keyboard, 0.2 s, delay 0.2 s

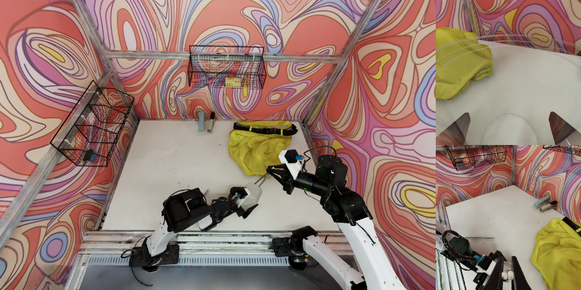R 198 564 314, -77 35 54, 58 2 81, 10. L 163 839 317, 86 16 48, 49 0 -87, 91. Camera 899, 1 80 60, 100 -1 0

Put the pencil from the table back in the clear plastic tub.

R> a1 f27 w3 i2 j1 x10 L> a23 r13 s13 k2 j3
